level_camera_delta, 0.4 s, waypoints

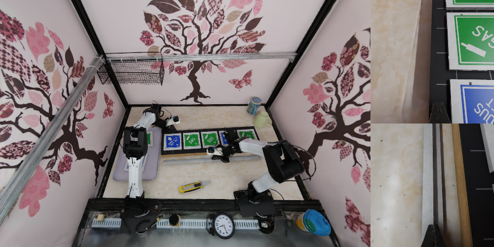R 151 872 395, -64 77 -3, -5 -1 100, 2. L -94 839 591, 70 71 4, 5 1 -100, 0. Camera 902, -2 79 61, 100 3 0

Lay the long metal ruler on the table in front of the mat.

R501509499499501499498 L501501501500500500501
